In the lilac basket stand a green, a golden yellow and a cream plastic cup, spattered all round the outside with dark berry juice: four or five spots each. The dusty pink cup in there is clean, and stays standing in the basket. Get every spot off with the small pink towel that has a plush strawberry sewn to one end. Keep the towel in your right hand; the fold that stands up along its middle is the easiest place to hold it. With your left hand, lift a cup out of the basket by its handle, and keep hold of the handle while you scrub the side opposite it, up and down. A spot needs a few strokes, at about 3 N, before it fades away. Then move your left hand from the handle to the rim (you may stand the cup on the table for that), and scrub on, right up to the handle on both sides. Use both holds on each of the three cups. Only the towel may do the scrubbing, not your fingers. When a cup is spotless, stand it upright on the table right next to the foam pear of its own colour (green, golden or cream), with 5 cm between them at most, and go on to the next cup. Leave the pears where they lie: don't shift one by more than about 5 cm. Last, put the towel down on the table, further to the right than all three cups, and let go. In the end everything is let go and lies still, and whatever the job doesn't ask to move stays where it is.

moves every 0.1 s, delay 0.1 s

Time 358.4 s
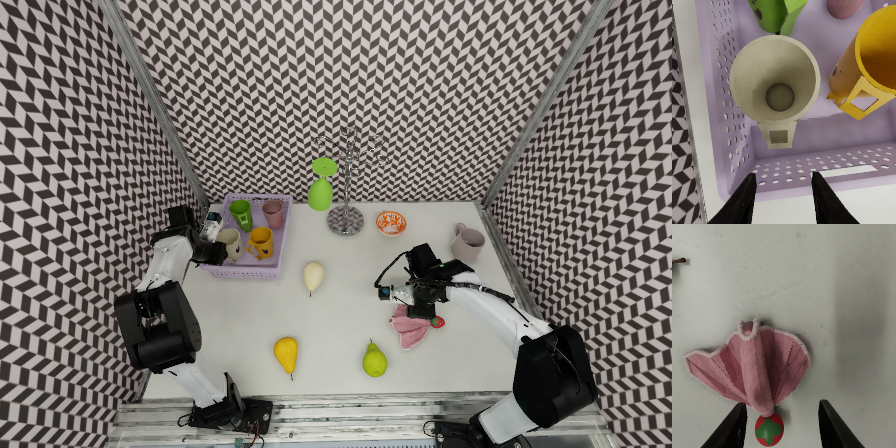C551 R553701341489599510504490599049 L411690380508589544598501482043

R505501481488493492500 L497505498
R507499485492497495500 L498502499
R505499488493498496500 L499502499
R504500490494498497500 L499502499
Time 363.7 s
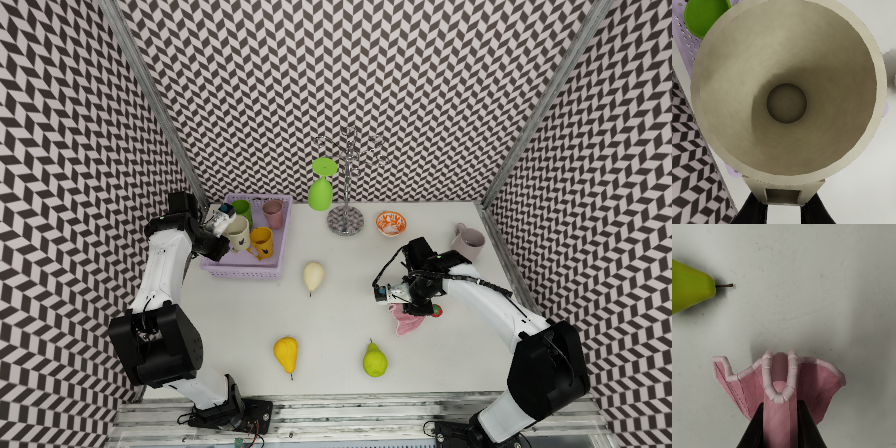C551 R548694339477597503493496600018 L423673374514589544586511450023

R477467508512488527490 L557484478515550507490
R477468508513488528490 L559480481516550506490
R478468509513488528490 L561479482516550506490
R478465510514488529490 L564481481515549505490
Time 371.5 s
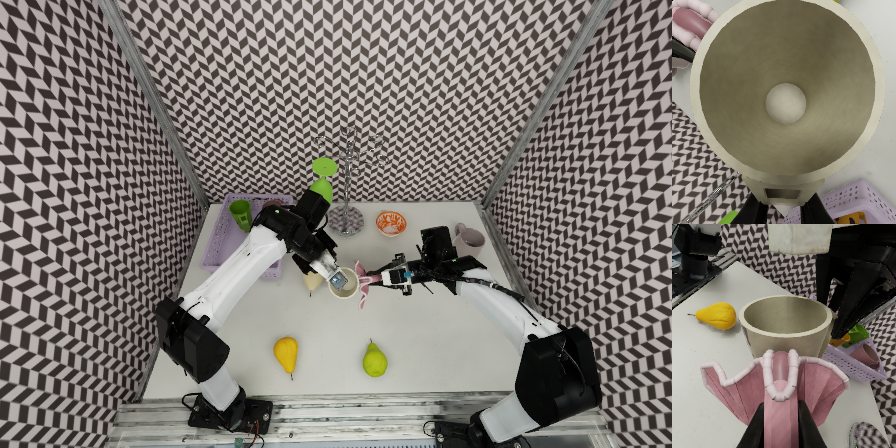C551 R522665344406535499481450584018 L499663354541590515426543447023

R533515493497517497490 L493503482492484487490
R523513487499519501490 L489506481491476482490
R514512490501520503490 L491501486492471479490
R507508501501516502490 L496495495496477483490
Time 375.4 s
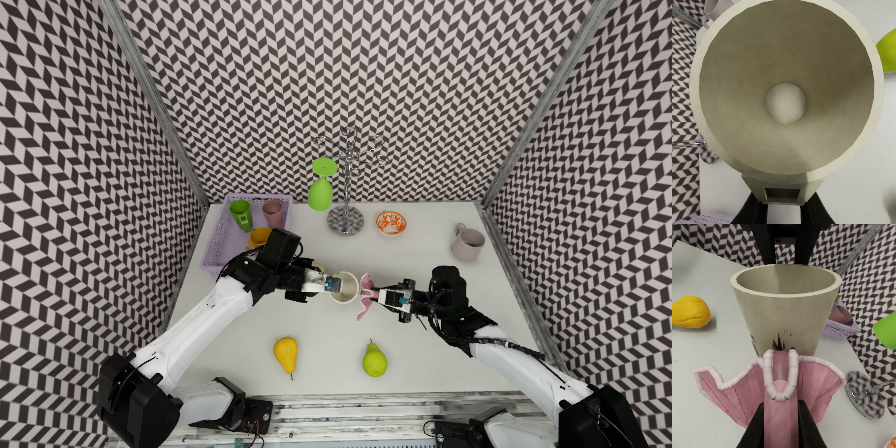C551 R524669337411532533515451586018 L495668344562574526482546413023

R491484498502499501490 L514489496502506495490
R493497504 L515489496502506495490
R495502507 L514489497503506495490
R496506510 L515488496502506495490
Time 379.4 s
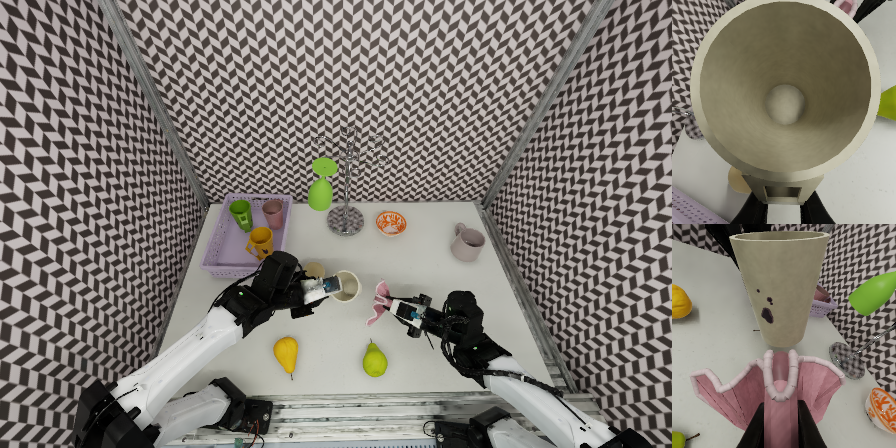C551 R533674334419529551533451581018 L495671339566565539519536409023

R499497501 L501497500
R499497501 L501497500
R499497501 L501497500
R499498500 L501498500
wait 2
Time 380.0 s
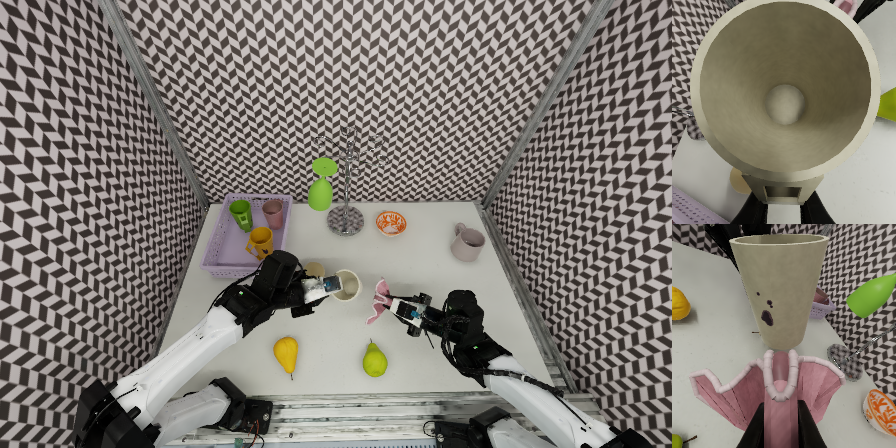C551 R533673334419528551533450580018 L496670340566564539519537409023

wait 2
R494495497500503501490 L501502496497493496490
R488489493501506502490 L502504491494486492490
R484484491501510503490 L503506488490479488490
R487483493500515503490 L500507488488475487490
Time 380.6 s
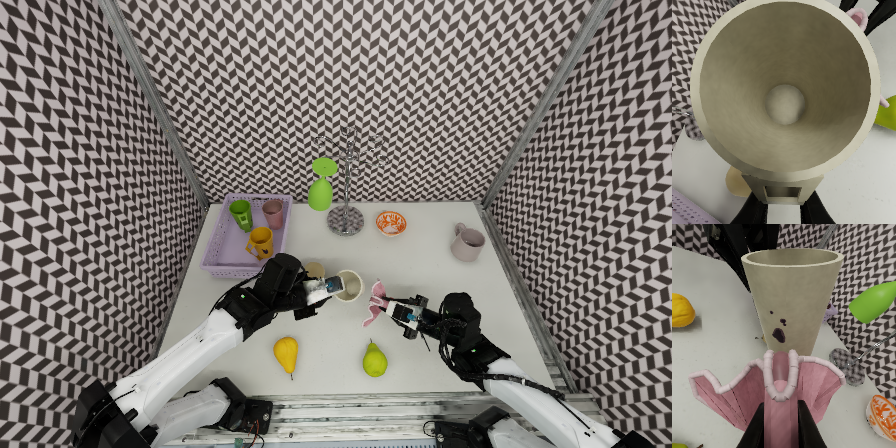C551 R529670331418526551533450580018 L498670338566563541524534409023

R491492505499515502490 L498505496491479490490
R493499515498513500490 L496504502494484493490
R495499521500509501490 L501505497496495495490
R492494518502505502490 L508506487496505496490
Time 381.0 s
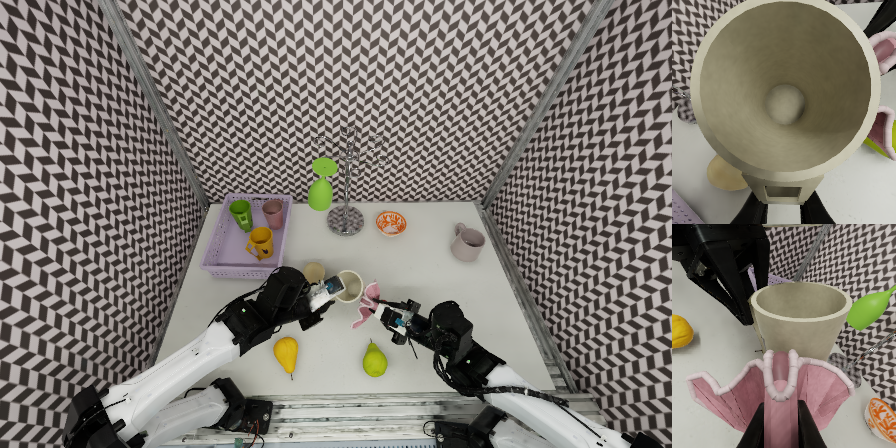C551 R523667330422525557540451577018 L498670335565560547541524412023

R495495514504503503490 L511505483496509496490
R497497514505502504490 L513503480496512496490
R499501514505501504490 L515503478496513495490
R502506515505501503490 L517502476496515495490
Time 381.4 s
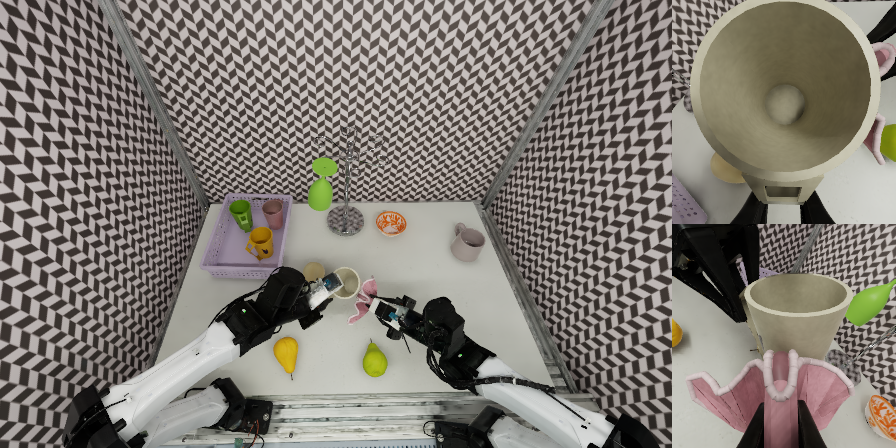C551 R521669333423525558542451577018 L497671337562560550547523415023

R504510514504501503490 L519502474496516495490
R505514513504501502490 L520502473496517494490
R506517514503502501490 L521502472495518494490
R507520514502502500490 L522501471495519493490
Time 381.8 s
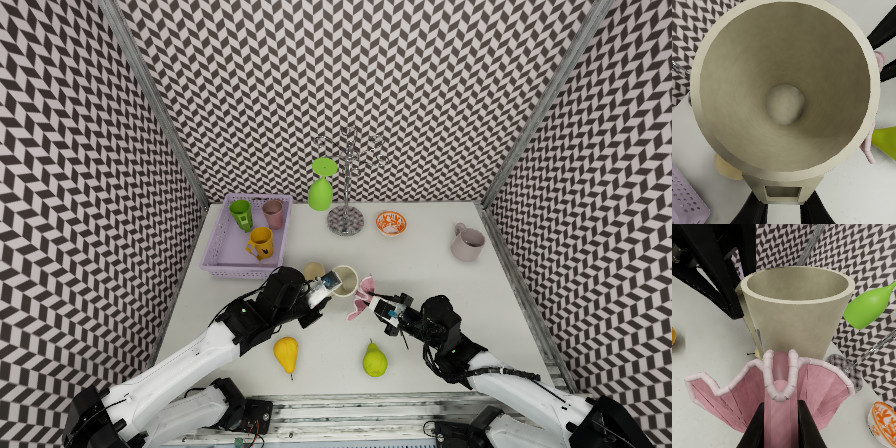C551 R521671336421522557542451576018 L496671338560560552549524416023

R509509503500504498490 L514502480497513495490
R511498492497506496490 L506501489499507497490
R509487486497506495490 L507501487499508497490
R506480486497506496490 L506503487499508498490
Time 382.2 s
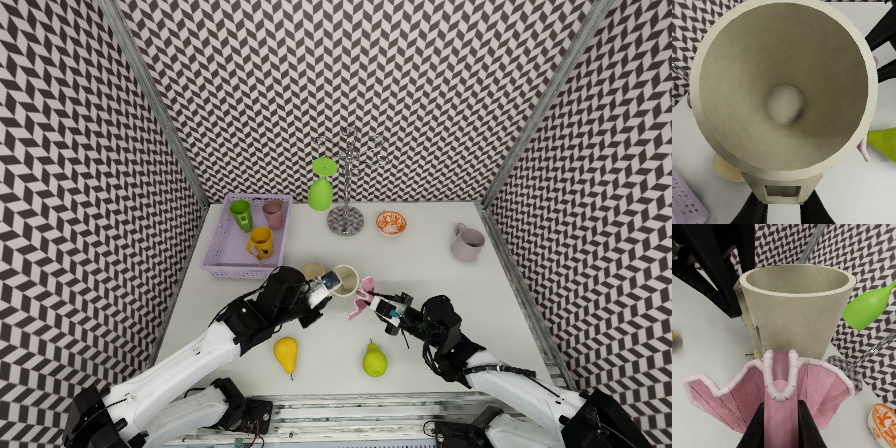C551 R522670336421521558543450576018 L497671337562560551548522415023

R500488495498503498490 L507504484498509499490
R497499503499502499490 L511506480498512499490
R498508507 L511507479497513499490
R499511509 L513507478497514498490
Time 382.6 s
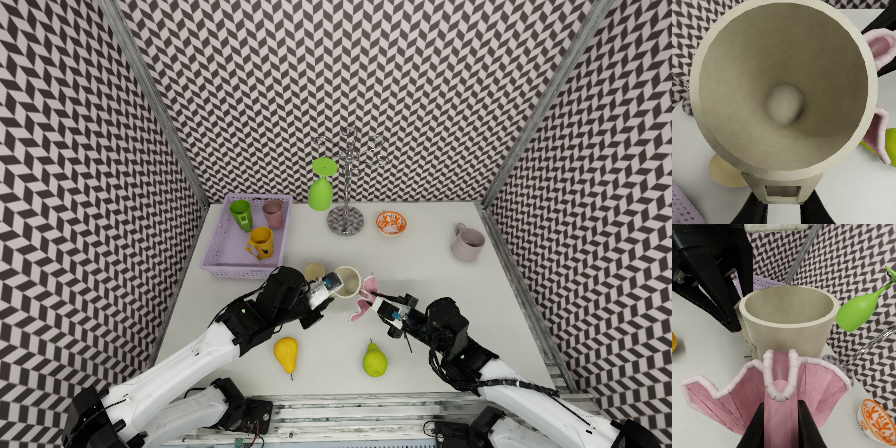C551 R522665333423521560544450575018 L498670337564559550547522414023

R501515511 L515505476496515497490
R503520513500501500490 L516505475496516496490
R504524513 L518504473496517496490
R506529512 L520503471496518495490
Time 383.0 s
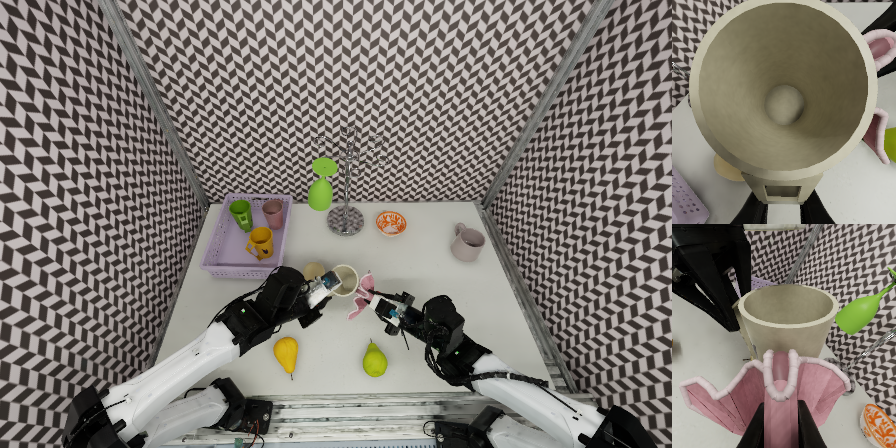C551 R520667335421519559543450575018 L496671338561560552549523416023

R509532513499502498490 L522501470496519494490
R511535513498503497490 L524499469496520493490
R513523503495505494490 L516498479498514495490
R514511491493507492490 L508497489500508497490
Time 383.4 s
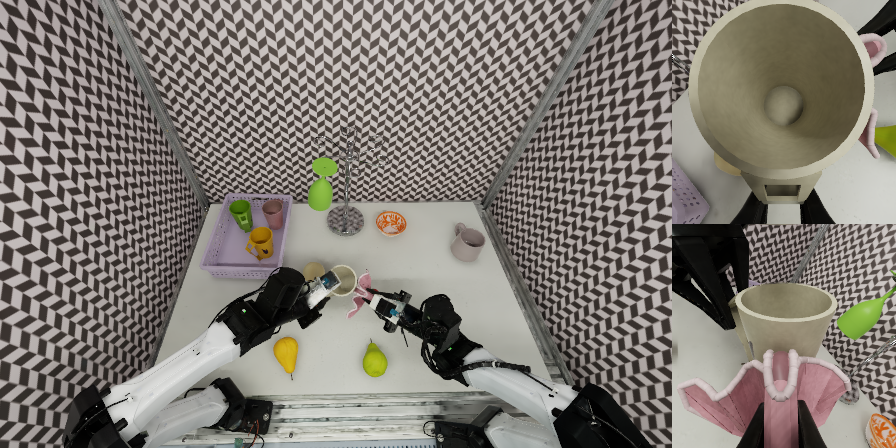C551 R520669337419515556542449575018 L495672338559562553550523417023

R512499486493507492490 L510496488500509496490
R507490486495506494490 L508497489501508496490
R501495495497504496490 L509498486500510497490
R498502503498502498490 L512499482499512497490
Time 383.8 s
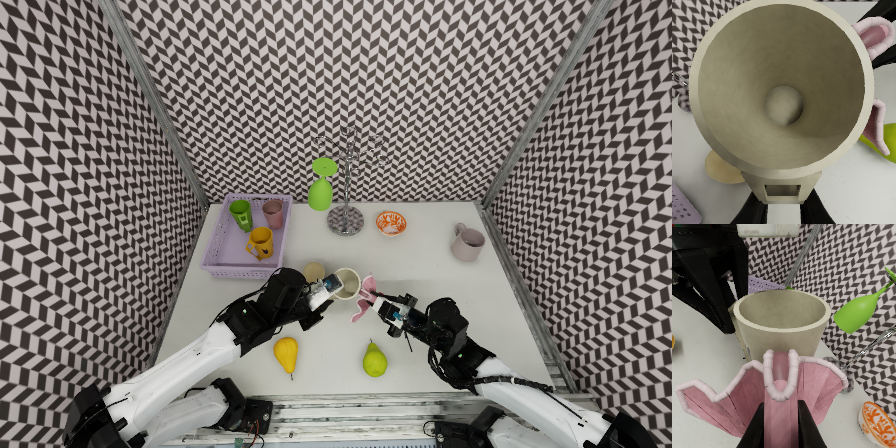C551 R522666334422520560544449574018 L498672336563560549546521414023

R498510507 L513502481498513497490
R499513509 L514501479498514497490
R501518511 L516500478497515496490
R503522512 L518499477497516495490
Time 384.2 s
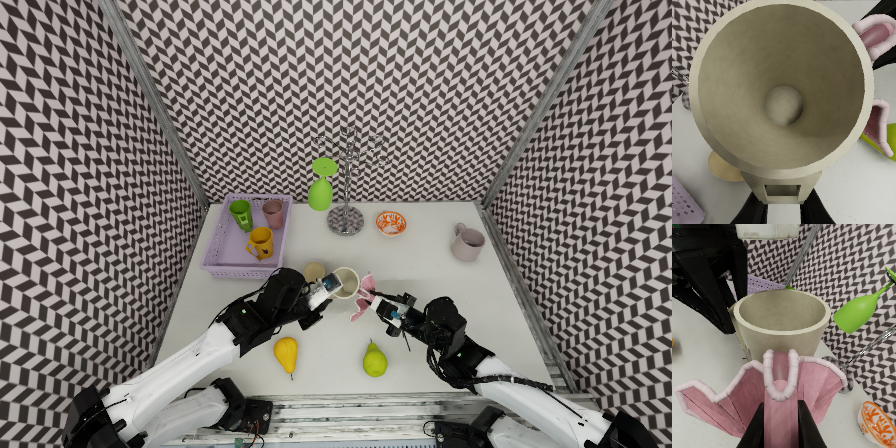C551 R521666334422520560544449574018 L497672337561561550547522415023

R505526512499500499490 L520498476497517494490
R506530512 L522497474497518493490
R509534512499502497490 L524495472497519492490
R511537513498504496490 L525493471497520491490
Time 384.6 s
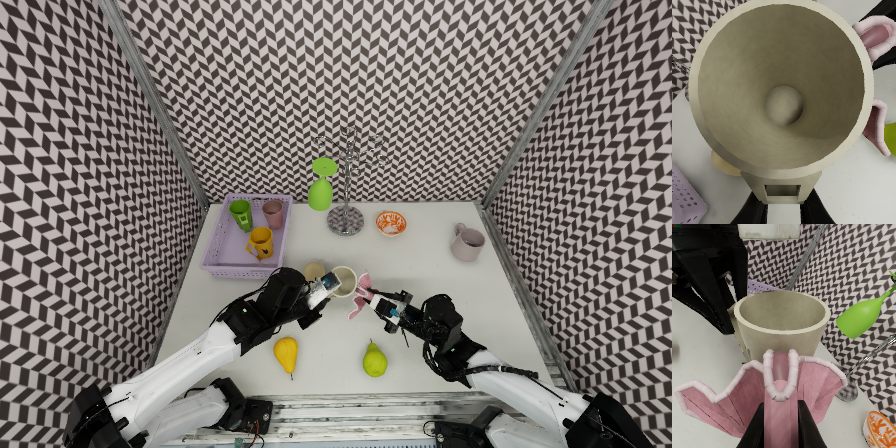C551 R520668337419516557543449575018 L495673338558563552550522416023

R520530500494506494490 L516493481500514493490
R528521485491507492490 L507493493502506496490
R535517478490508492490 L509493490501501493490
R537516477492507493490 L507494491499494492490
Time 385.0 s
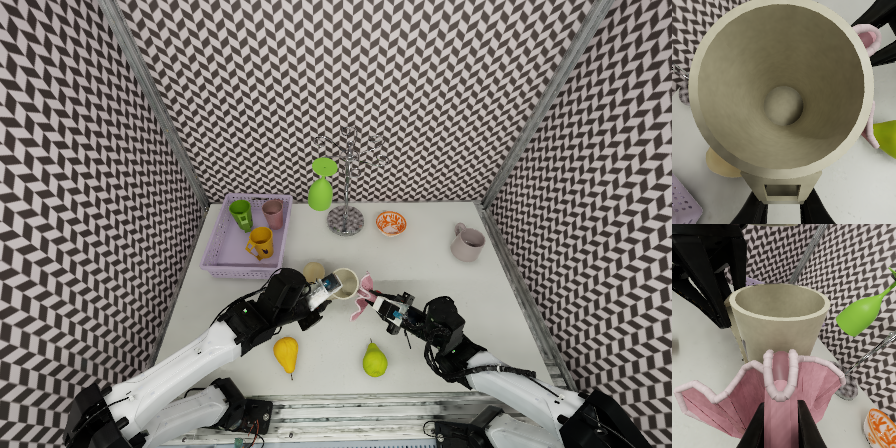C551 R523669335420516558543449574018 L497673336561562549547521414023

R526523486492505493490 L502497494499492494490
R516530493491504493490 L497502499498492496490
R508530498492503493490 L493506503499493499490
R507526499494502494490 L494507502499495499490
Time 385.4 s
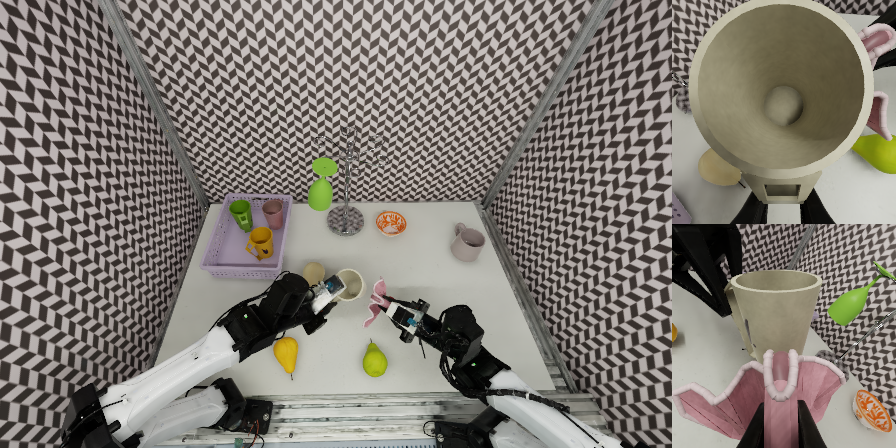C551 R529667331423519560545450574018 L500670334564559550550518415023

R507522500496502495490 L494507501500497500490
R507520500497502496490 L495506501
R506516500497502497490 L496504501
R504509501 L497501501
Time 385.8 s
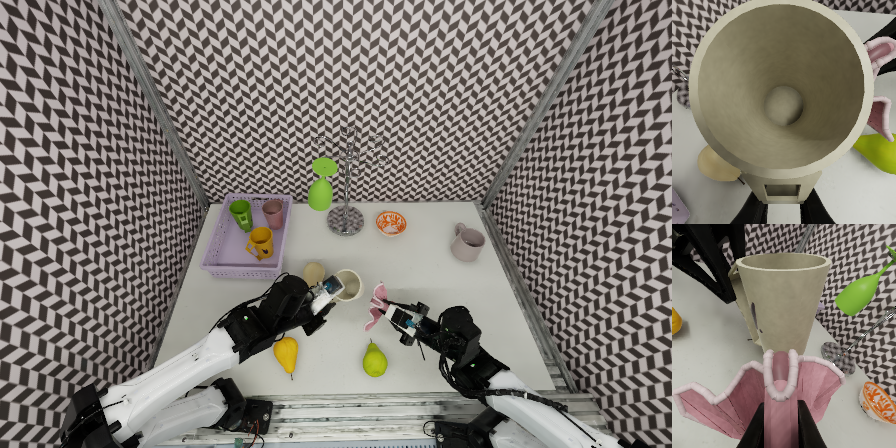C551 R530672331424524560544452575018 L499672334562559551552517416023

R502502501 L498500501
hold
hold
hold
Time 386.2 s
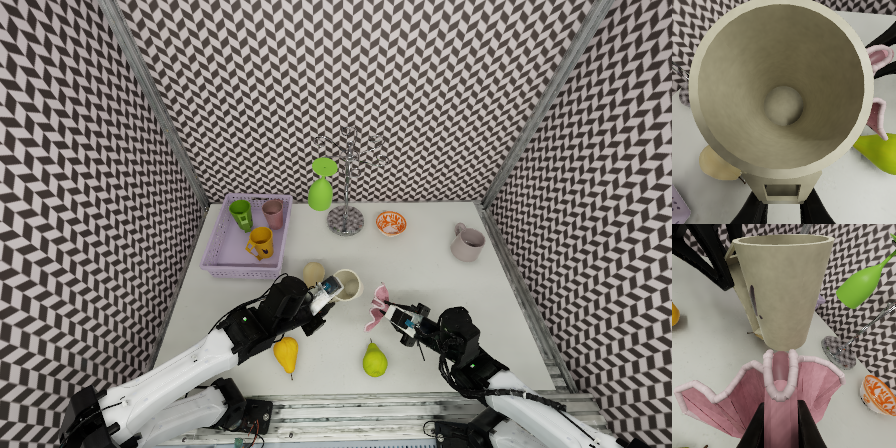C551 R531674331425525561545452575018 L498672334562558552553518417023

hold
hold
R500498500
R500498501
R500498500
R499498500
R499498500
R499498500
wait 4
R510495502497494494490 L499509496495493502490
R520491504493488489490 L497517492490486504490
R524487504491485487490 L495529488482476507490
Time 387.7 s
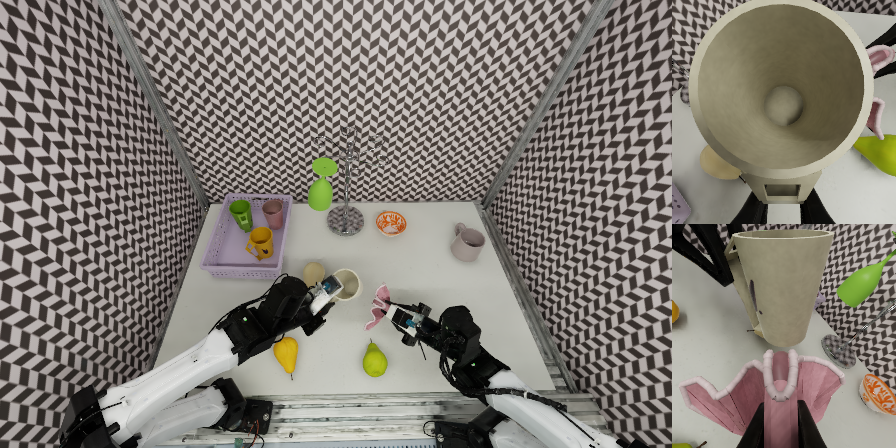C551 R534674333426528561543451576018 L498672334561559553555517418023

R518488496490480487490 L492539487476468509490
R505504486489482490490 L490540490474461511490
R498514481489486494490 L489536493475457510490
R495514481491490497490 L489536496479460509490
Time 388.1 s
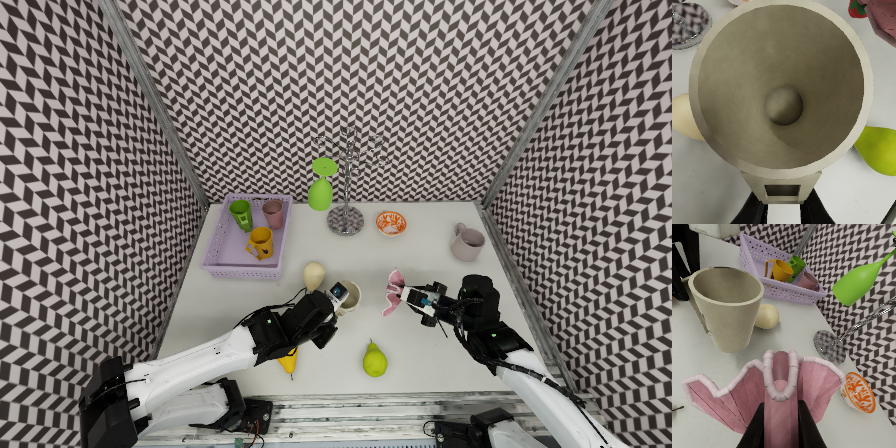C551 R541667337424538553530449580018 L500685329542576550572505431023

R496507487494493499490 L488540496482464508490
R496503491495495500490 L487537497488474506490
R496501494496496501490 L490530498494484504490
R497499496497498501490 L492520500498491502490
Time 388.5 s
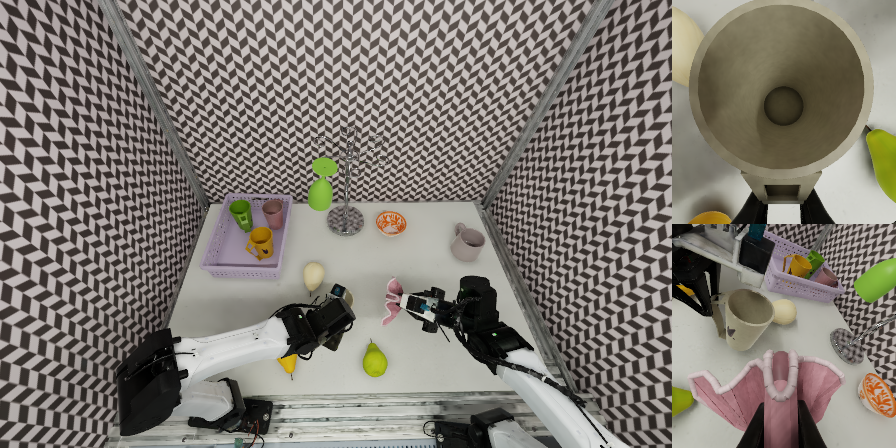C551 R540671334422542546525453585018 L498697328523587544589499455023

R498497499 L493518500500495503490
R499497500 L494517501500496503490
R500497501 L495516501501497503490
L495512501501498504490
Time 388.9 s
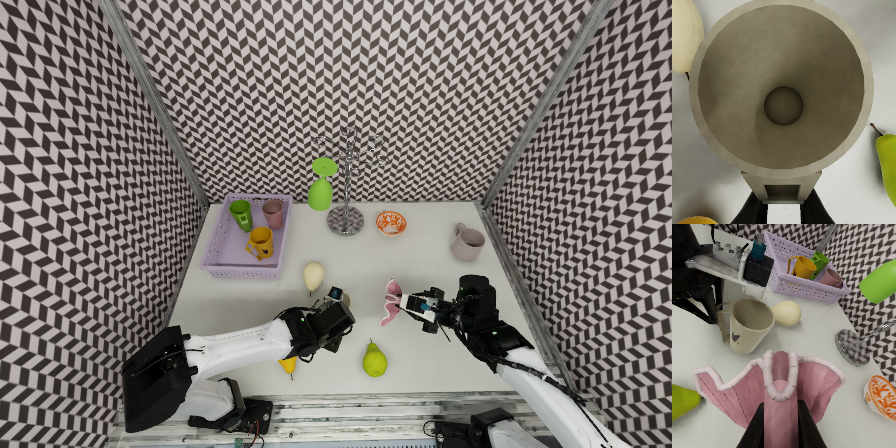C551 R540670333421543544524454586018 L498702327522587544591498459023

L494508501501498504490
L494505501501498504490
L493505500500498504490
L493505500500498505490
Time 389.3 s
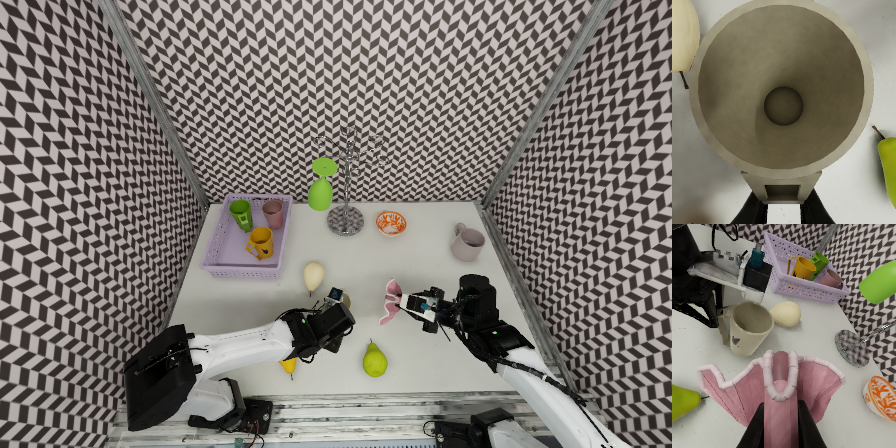C551 R540670333421543544523454586018 L499703328523587544591497460023

L492506500500498505490
L492505499500499505490
L494504499500499504490
L495503498500500503490
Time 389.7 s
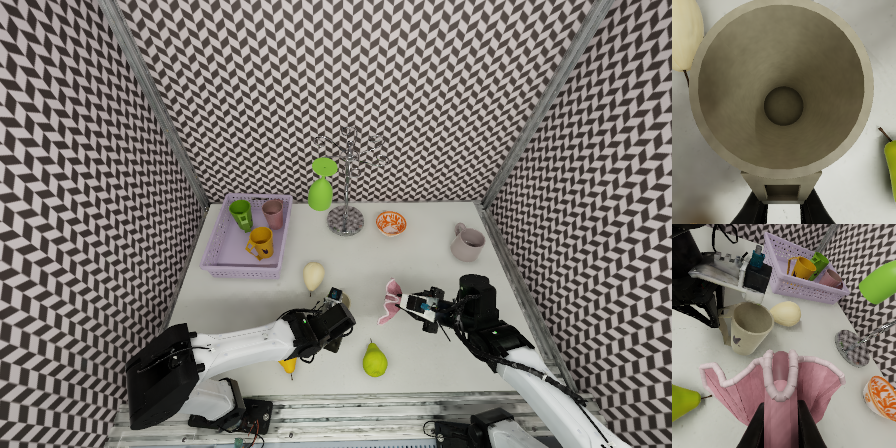C551 R540670333421543544523454586018 L498703328520587545592499461023

L497502498
L498501498
L498501499
L498501499
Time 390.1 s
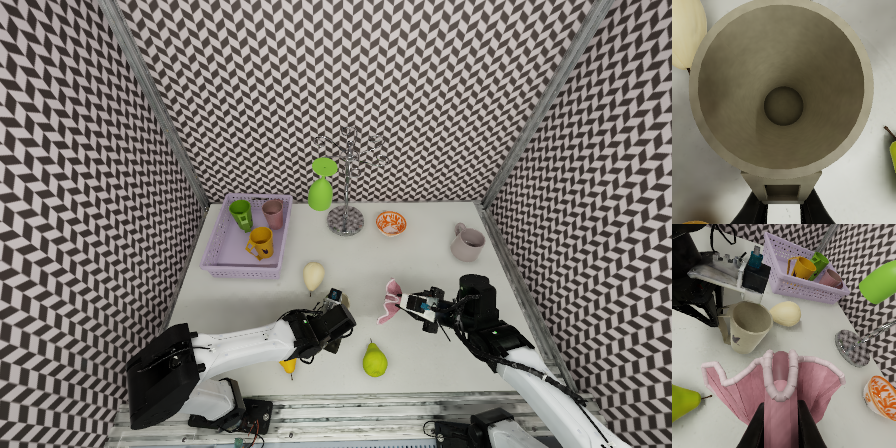C551 R540670333421543544524455586018 L497704328519587545592500461023

L498501499
L498501499
L498501499
L498501499
L498501499
L499501499
L498501499
L499501499499500501521
L499501499499500501521
L499501499499500501518
hold
L503499501
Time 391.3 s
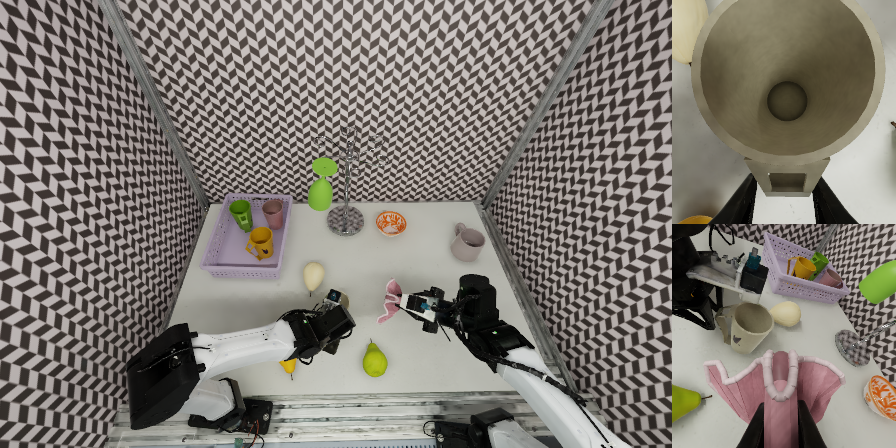C551 R540670333421543544524455586018 L496704327517588544592502461042

L504499502
L502483499499499499500
L501467496497499500500
L501449499495504501500
L502437502492510502500
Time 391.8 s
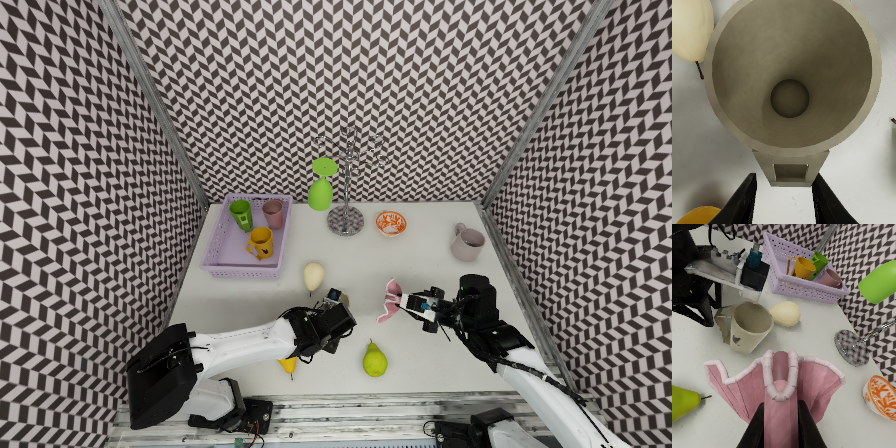C551 R540670333421543545524454586018 L496701327515589543592503461042

L500454511490523505500
L498477518489533509500
L498499520487542512500
L504506519487548512500
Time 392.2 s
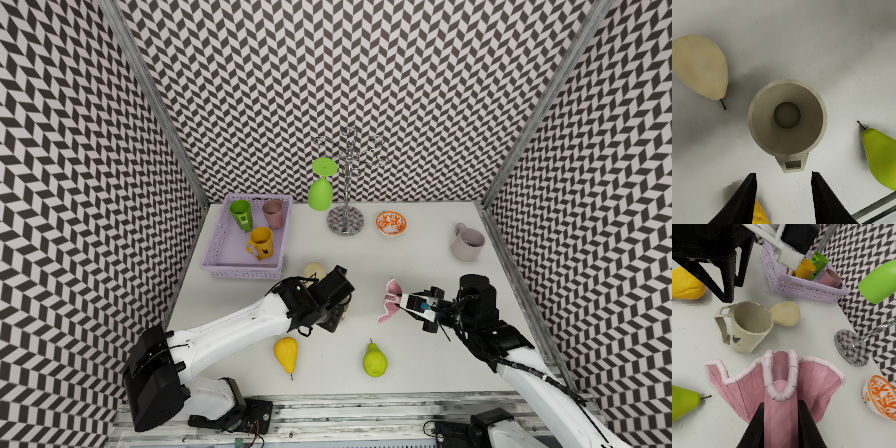C551 R540670333421543545524454586018 L497686334519592534585502447042

L509501520487551509500
L511495522488552506500
L511494520489549505500
L508497517489546505500
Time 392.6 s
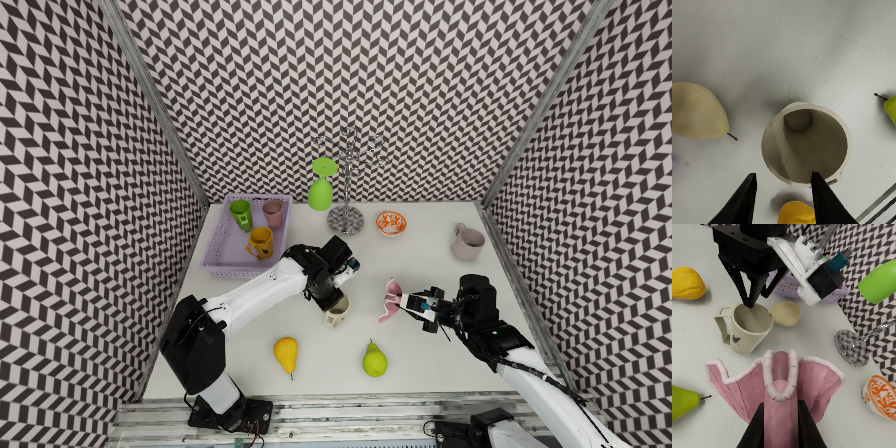C551 R540670333421543545524454586018 L498688345517597514555503417042

L505498509490539504500
L503497505491532503500
L501497498492522501500
L501496495494514500500
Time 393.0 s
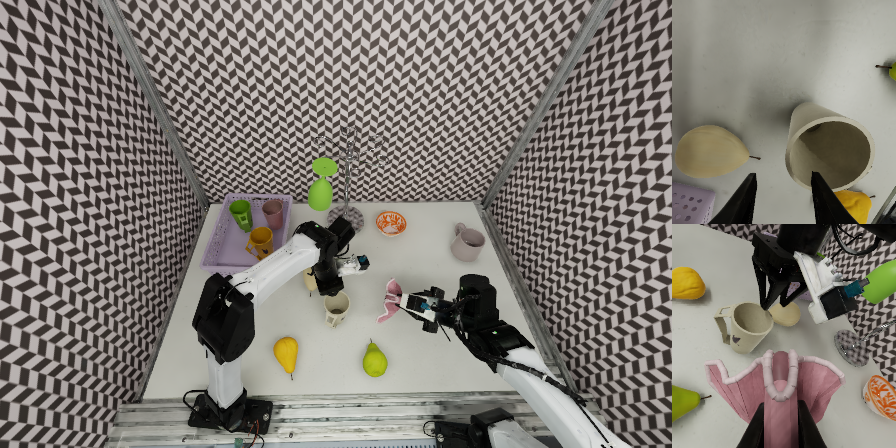C551 R540670333421543545524454586018 L500689352514599501523498403042

L501497493495508499500
L502497494496504498500
L503497496497502497500
L504497497498502497500
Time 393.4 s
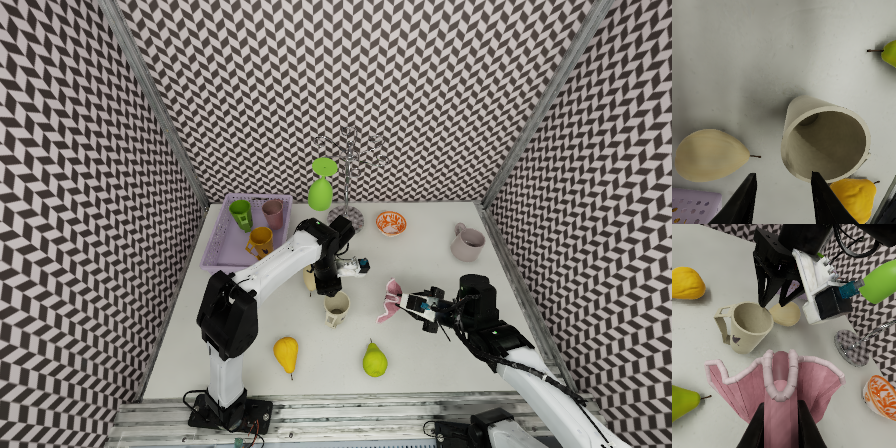C551 R540670333421543545524454586018 L499688350512599497515495401042

L504497499498501498500
L503497500
L502499500
hold
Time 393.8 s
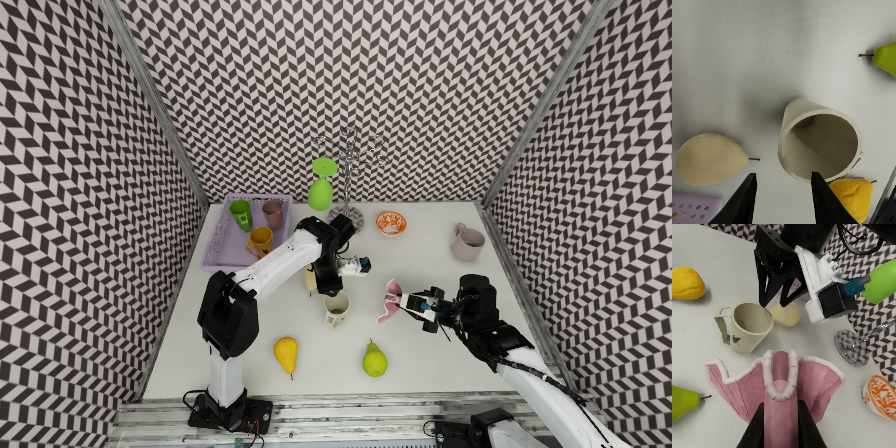C551 R540670333421543545524454586018 L501687350515599496514494401042

L499502499
L499502500
L499502500
L499502500
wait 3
L504514502500500500494
L510527504500501500494
L511534503
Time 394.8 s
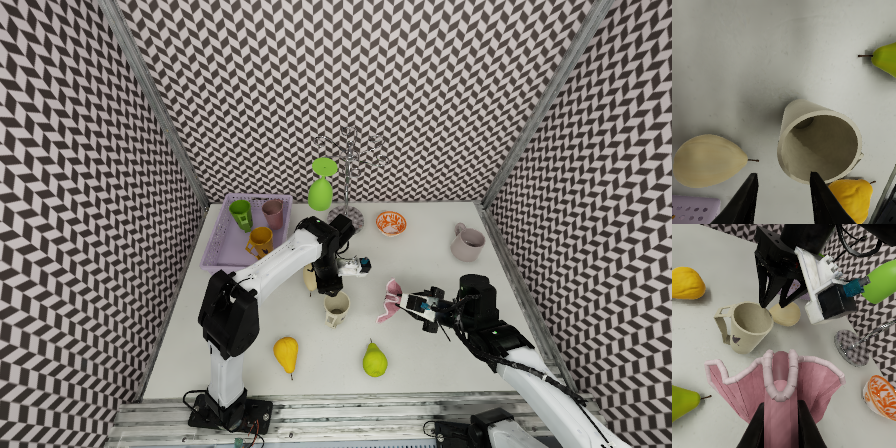C551 R540670333421543545524454586018 L501689350515599495514493401039

L510534503
L508519503
L508507503503500497500
L508500503503500497500
